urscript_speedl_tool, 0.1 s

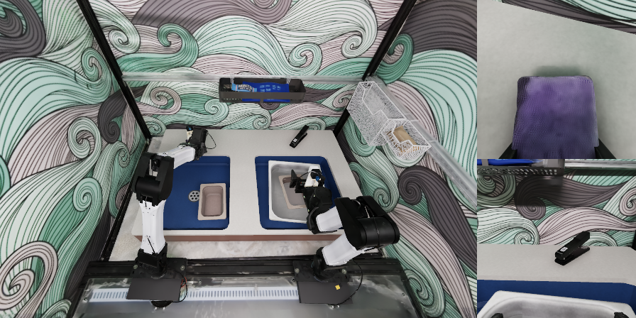R 304 697 502, -2 3 100, 100 -2 2, 92. L -218 754 693, -29 65 71, 93 0 37, 52. Camera 857, 2 77 63, 100 -2 0

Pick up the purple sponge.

speedl(in_tool([0.000, 0.000, 0.000, 0.00, 0.00, 0.00]), a=5) # right
rq_move(0) # right
speedl(in_tool([0.002, -0.001, -0.004, 0.00, 0.00, 0.00]), a=5) # left
rq_move(224) # left
